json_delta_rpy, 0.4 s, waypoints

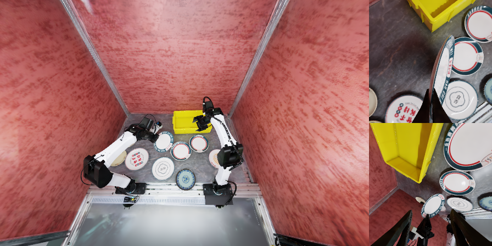R 381 -149 258, 23 48 -85, -82 -37 -43, 61. L 314 145 193, 37 -28 -89, -56 -83 2, 5. Camera -129 -65 924, 63 0 -78, 1 -100 1

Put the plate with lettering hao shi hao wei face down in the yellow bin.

{"right": {"position": {"x": -17.3, "y": 31.6, "z": 5.6}, "rotation": {"roll": 13.4, "pitch": 18.4, "yaw": -1.7}, "grip": 0.64}, "left": {"position": {"x": -9.7, "y": -57.8, "z": 53.2}, "rotation": {"roll": 1.3, "pitch": -14.9, "yaw": -4.3}, "grip": 0.00}}
